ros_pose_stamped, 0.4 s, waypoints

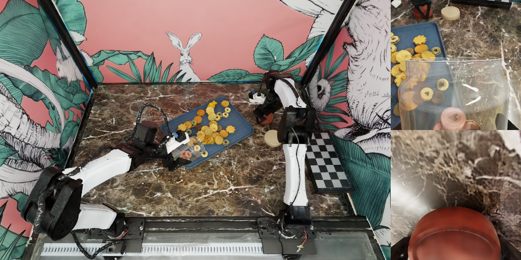R 504 -322 14, -1 0 -100, 64 -77 -1, 93. L 250 58 129, 22 -81 -54, -96 -27 1, 82. Camera -139 8 871, 55 1 -83, 0 -100 -2
right_pose: {position: {x: 0.5037, y: -0.3218, z: 0.0138}, orientation: {x: -0.941, y: -0.339, z: 0.006, w: 0.001}}
right_gripper: {position: 0.0925}
left_pose: {position: {x: 0.2501, y: 0.0579, z: 0.1286}, orientation: {x: 0.699, y: -0.530, z: 0.381, w: 0.294}}
left_gripper: {position: 0.0823}

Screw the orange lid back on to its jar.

right_pose: {position: {x: 0.5032, y: -0.3218, z: 0.0117}, orientation: {x: -0.942, y: -0.336, z: 0.009, w: 0.008}}
right_gripper: {position: 0.0529}
left_pose: {position: {x: 0.2505, y: 0.0579, z: 0.1289}, orientation: {x: 0.695, y: -0.533, z: 0.379, w: 0.298}}
left_gripper: {position: 0.0413}
